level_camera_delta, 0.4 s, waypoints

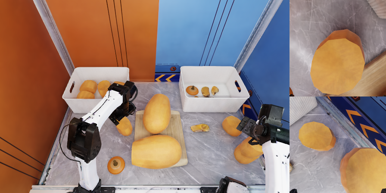R 488 648 343, 40 80 45, 75 0 -66, 93. L -127 736 476, -12 99 11, 68 0 74, 93. Camera 873, 0 76 65, 100 1 0

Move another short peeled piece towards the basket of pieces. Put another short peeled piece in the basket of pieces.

R504523438497518504500 L497500498500500502501
